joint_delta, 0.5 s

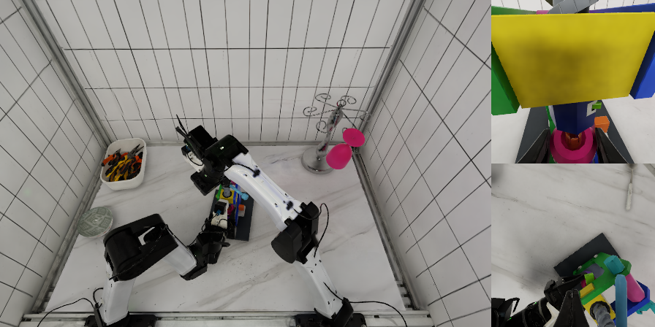R joints 45 129 144 -81 0 0, 353 60 235, 29 30 -91, 72 -70 0, 0. L joints -54 119 38 69 -39 -7, 346 2 86, 95 -26 -17, -26 -96 0, 41. Camera -126 -65 893, 65 0 -76, 0 -100 -1

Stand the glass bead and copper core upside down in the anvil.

L501533497536507499459
